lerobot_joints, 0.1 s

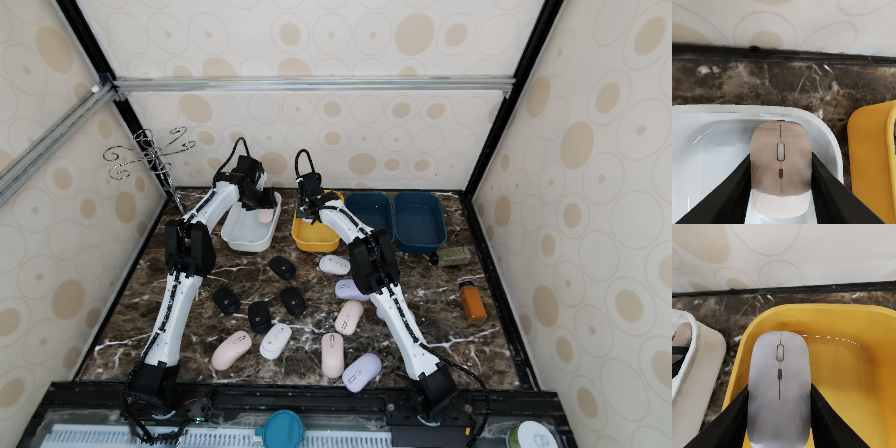R joints 30 155 141 -34 8 26, 591 14 59, 64 21 -74, 9 -97 -21, 55. L joints -11 156 147 -50 7 -11, 622 169 50, 48 -21 -85, -8 -98 20, 54. Camera -167 -97 858, 66 2 -75, 2 -100 0
{"right_j1.pos": 30.0, "right_j2.pos": 154.9, "right_j3.pos": 140.8, "right_j4.pos": -34.1, "right_j5.pos": 8.2, "right_j6.pos": 26.3, "right_grip.pos": 59, "left_j1.pos": -11.3, "left_j2.pos": 156.4, "left_j3.pos": 146.7, "left_j4.pos": -49.8, "left_j5.pos": 6.8, "left_j6.pos": -10.9, "left_grip.pos": 59}

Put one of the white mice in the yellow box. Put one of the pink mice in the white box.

{"right_j1.pos": 29.6, "right_j2.pos": 157.8, "right_j3.pos": 139.6, "right_j4.pos": -29.7, "right_j5.pos": 7.3, "right_j6.pos": 25.7, "right_grip.pos": 46, "left_j1.pos": -11.1, "left_j2.pos": 155.1, "left_j3.pos": 141.1, "left_j4.pos": -46.3, "left_j5.pos": 7.5, "left_j6.pos": -10.1, "left_grip.pos": 45}
